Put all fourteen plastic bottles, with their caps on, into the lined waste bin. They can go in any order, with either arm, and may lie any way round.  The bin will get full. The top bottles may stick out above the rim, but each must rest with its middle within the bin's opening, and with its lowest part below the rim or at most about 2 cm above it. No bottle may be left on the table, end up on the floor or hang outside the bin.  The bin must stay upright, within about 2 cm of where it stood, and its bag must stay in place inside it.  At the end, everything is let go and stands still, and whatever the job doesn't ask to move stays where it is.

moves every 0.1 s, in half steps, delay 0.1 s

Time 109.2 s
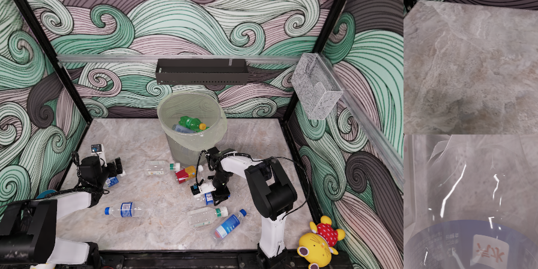C549 R511716339481595477471517594055 L395694375487547587599501514094

R489310526518536535490
R487304520514538537490
R488308516510540537490
R487312513507540535490
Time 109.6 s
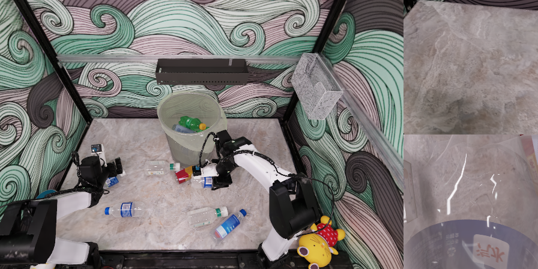C549 R508689346462592495486499599055 L395694375487547587599501514094

R485312517506540536490
R482310522506540536490
R480314532507540538490
R477316540507540538490
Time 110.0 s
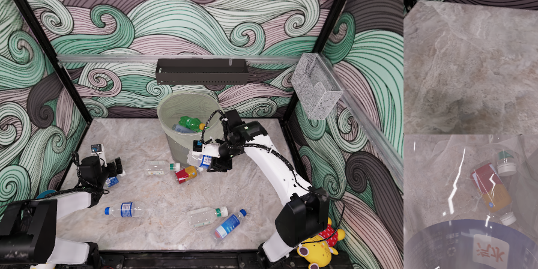C549 R503662352447584510505492600055 L395694375487547587599501514094

R471332557506542539490
R465352575501542540490
R458378598498542541490
R451390613499542544490
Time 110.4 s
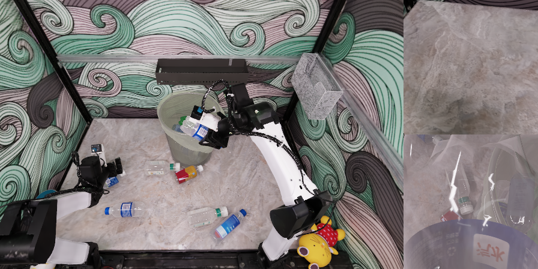C549 R497635363435571527526487596055 L395694375487547587599501514094

R445422626494542543490
R443446637494542543490
R445490633486540538490
R446522624482536533490
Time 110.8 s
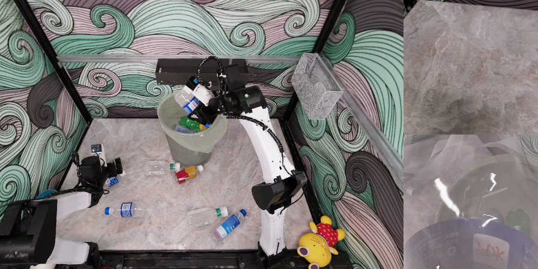C549 R488627384429560538546498589055 L395694375487547587599501514094

R456550600478532524490
R465558582477528518490
R475558560478524512490
R478558547480520509490
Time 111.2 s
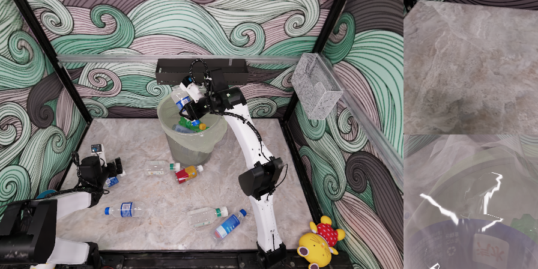C549 R480641399429561536557519580055 L395694375487547587599501514094

R483558534482518506490
R484560525482514503490
R486566522483514501490
R486566519484512499490
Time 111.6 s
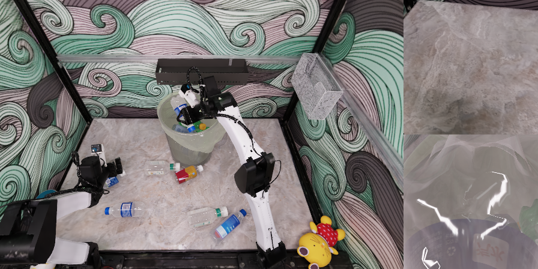C549 R477653403431565531562531572055 L395694375487547587599501514094

R489562514485512498490
R489550514489510498490
R493526515496508500490
R498508515503506499490
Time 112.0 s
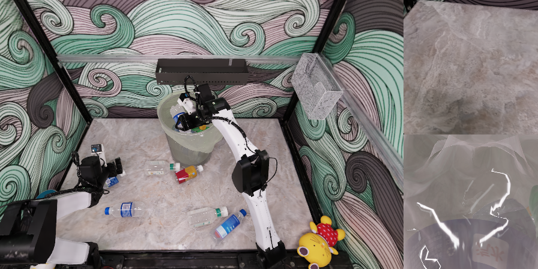C549 R474665402433570525565539565055 L395694375487547587599501514094

R501494517507504500490
R501488517509504501490
R502488515509504501490
R502488515509504501490
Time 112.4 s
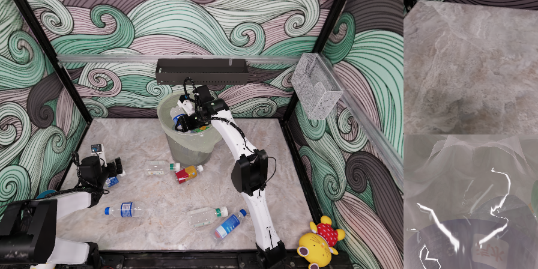C549 R474667403434571525566540564055 L395694375487547587599501514094

R503488514507502500490
R504488509507502500490
R503488507
R502490504
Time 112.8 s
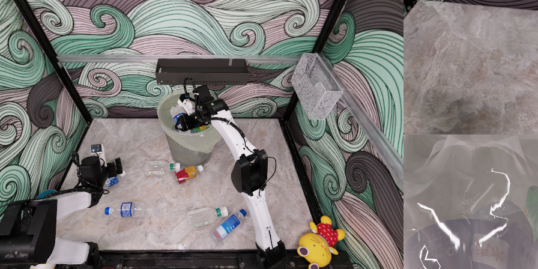C549 R474666404434570527567538564055 L395694375487547587599501514094

R502492501
R503494499
R501494498
R501494498
R501494498
R501494498
R501494498
R501494498
R501494498
R501494498
R501494498500500500518
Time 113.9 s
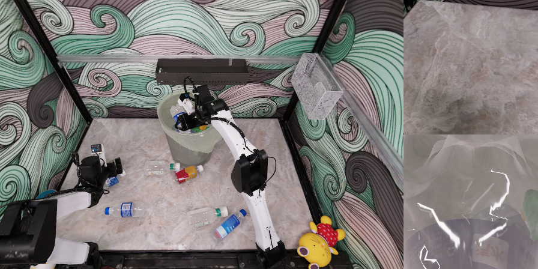C549 R474666405434570528567537564055 L395694375487547587599501514094

R501494498500500500518
R501494498500500500516
R501494498
R501496498
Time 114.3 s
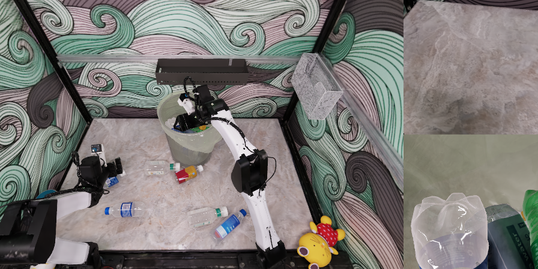C549 R474666405434570528567537564071 L395694375487547587599501514094

hold
R512474500502504501500
R524448503505506503500
R536408503517508503500
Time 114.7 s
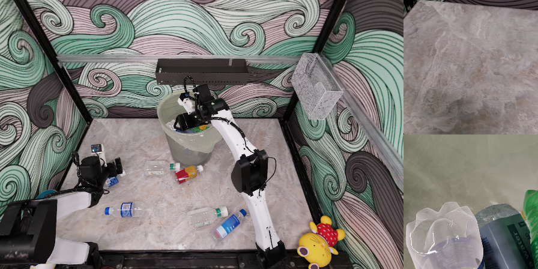C549 R474664404434569529567537564071 L395694375487547587599501514094

R543384503527508503500
R563372483535502493500
R574364461542492486500
R593390438535486477500
